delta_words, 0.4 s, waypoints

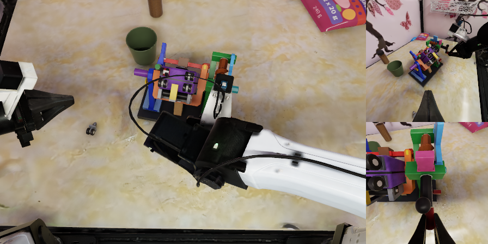R 59 569 251, 13 72 68, 98 2 -21, 14. L -216 479 254, 85 30 44, 46 0 -89, 0. Camera 712, -1 91 41, 100 1 0

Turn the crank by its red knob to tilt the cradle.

R right 13 up 7 near 2 tipright 1 close 3 L right 0 tipaway 0
